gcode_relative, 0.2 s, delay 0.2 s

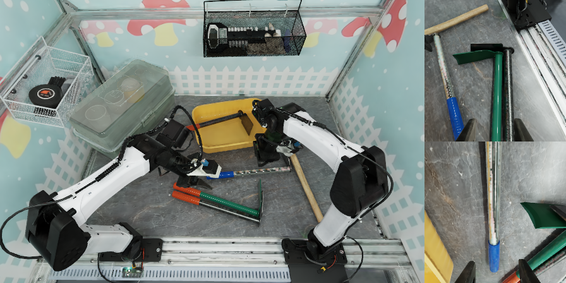R 288 -135 129, 0 13 -99, -99 -11 -1, 37. L 168 46 192, -15 -74 -65, -96 27 -8, 34. Camera -123 35 829, 57 0 -82, 1 -100 0

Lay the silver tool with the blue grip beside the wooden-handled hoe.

T1 G91 G1 X0.1 Y-0.1 Z0.3 A0.0 B0.0 C0.0 S35.7
T2 G91 G1 X-0.7 Y0.4 Z-0.7 A0.0 B0.0 C0.0 S34.6
